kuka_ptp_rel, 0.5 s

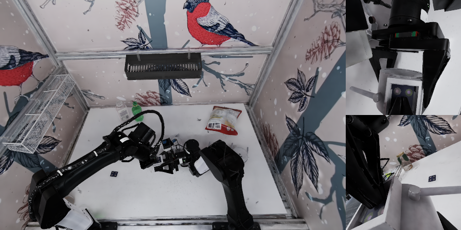R joints 31 123 45 78 -74 31, 259 35 123, -26 97 1, 82 22 -52, 78. L joints -41 90 78 -54 11 27, 256 41 173, 17 -38 -91, -94 -34 -3, 5. Camera -97 -62 895, 65 2 -76, 0 -100 -3

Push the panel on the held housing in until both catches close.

R: PTP_REL {A1 -0.02, A2 -1.27, A3 -0.23, A4 -4.60, A5 -0.15, A6 1.75}
R: GRIP(65.9)
L: PTP_REL {A1 0.86, A2 0.02, A3 10.16, A4 -4.75, A5 3.63, A6 0.51}
L: GRIP(5.2)
